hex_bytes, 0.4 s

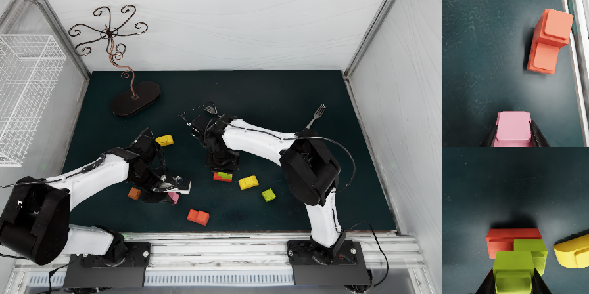R -3 798 369, 0 100 1, 99 0 -13, 31. L -168 810 281, 45 88 -12, -14 -7 -99, 31. Camera 861, -1 87 50, 100 1 0

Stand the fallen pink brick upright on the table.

7F880B7F87E07EB811FFF77B6EA8958BECF679EFFF
